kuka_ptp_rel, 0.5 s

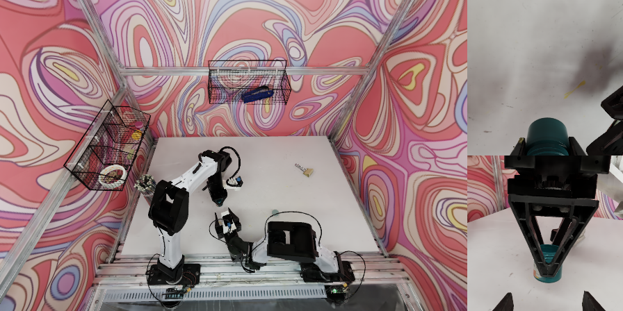R joints 81 128 50 77 60 1, 213 113 88, 94 35 -1, 35 -94 2, 59. L joints -28 110 90 -81 8 43, 267 132 96, -24 -5 -97, -91 -34 24, 32. Camera -124 67 892, 64 -1 -77, -1 -100 0

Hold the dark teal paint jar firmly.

R: PTP_REL {A1 0.01, A2 -0.11, A3 0.00, A4 -0.27, A5 -0.03, A6 0.20}
R: GRIP(59.6)
L: PTP_REL {A1 -0.12, A2 0.03, A3 0.30, A4 -0.23, A5 -0.18, A6 -0.19}
L: GRIP(19.8)
